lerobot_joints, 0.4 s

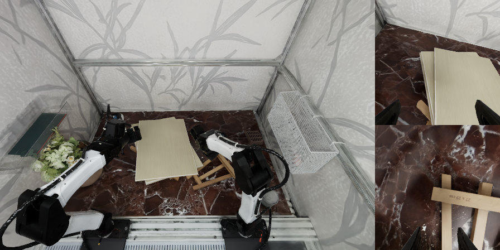R joints 29 106 73 -48 25 79, 355 -188 78, 32 -29 -90, -77 -63 -7, 44. L joints -15 75 55 -17 -14 -23, 389 240 217, 81 4 -59, 17 -97 17, 94. Camera -119 -57 880, 64 0 -77, 0 -100 0
{"right_j1.pos": 29.0, "right_j2.pos": 106.0, "right_j3.pos": 73.1, "right_j4.pos": -48.1, "right_j5.pos": 24.5, "right_j6.pos": 78.6, "right_grip.pos": 47, "left_j1.pos": -15.3, "left_j2.pos": 75.2, "left_j3.pos": 55.4, "left_j4.pos": -17.3, "left_j5.pos": -14.4, "left_j6.pos": -23.2, "left_grip.pos": 100}

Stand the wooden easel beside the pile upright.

{"right_j1.pos": 29.6, "right_j2.pos": 106.6, "right_j3.pos": 74.0, "right_j4.pos": -51.7, "right_j5.pos": 25.0, "right_j6.pos": 79.3, "right_grip.pos": 47, "left_j1.pos": -15.3, "left_j2.pos": 75.2, "left_j3.pos": 55.4, "left_j4.pos": -17.3, "left_j5.pos": -14.4, "left_j6.pos": -23.2, "left_grip.pos": 100}
